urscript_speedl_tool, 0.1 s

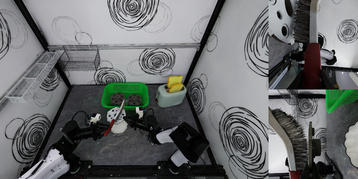R -67 703 389, -93 0 36, -1 100 -2, 6. L -153 653 298, 97 5 23, 4 -100 8, 31. Camera 882, -1 74 67, 100 1 0

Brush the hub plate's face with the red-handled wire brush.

speedl(in_tool([0.000, 0.000, 0.000, 0.00, 0.00, 0.00]), a=5) # right
rq_move(255) # right
speedl(in_tool([0.079, 0.029, -0.100, -0.17, 0.35, 0.02]), a=5) # left
rq_move(255) # left
